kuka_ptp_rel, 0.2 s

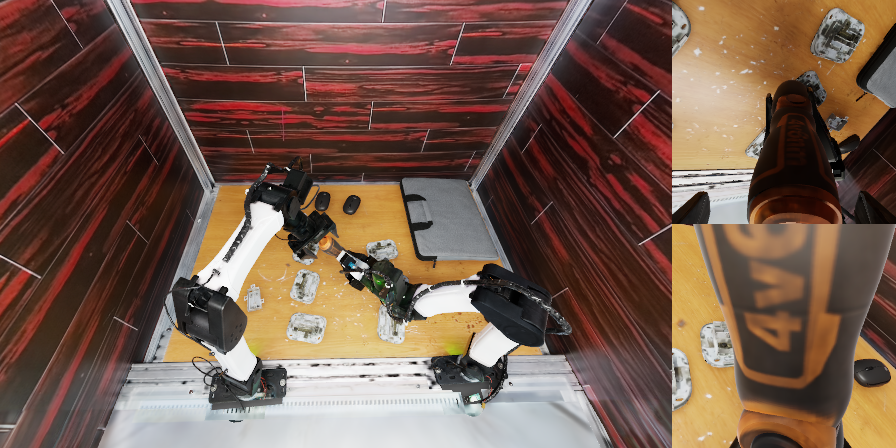R joints 52 95 34 46 18 -23, 305 14 126, 79 55 -28, 61 -65 45, 41. L joints -26 97 99 -75 27 -59, 292 84 232, 2 -50 -86, 48 -75 45, 76. Camera -109 90 862, 60 -5 -80, -7 -100 1

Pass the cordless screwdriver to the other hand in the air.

R: GRIP(0.0)
L: PTP_REL {A1 -0.86, A2 0.23, A3 -2.45, A4 2.88, A5 -0.20, A6 -0.88}
L: GRIP(76.2)
